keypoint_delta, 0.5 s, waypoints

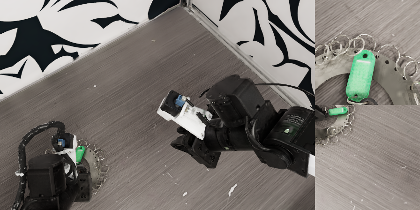R 43 583 265, -63 72 28, 40 0 91, 30. L -193 720 246, 1 72 69, 100 0 -2, 17. Camera 753, 0 86 50, 100 0 0

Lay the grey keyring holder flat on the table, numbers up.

R500500500498500496502500504 L495517495495503497504503496
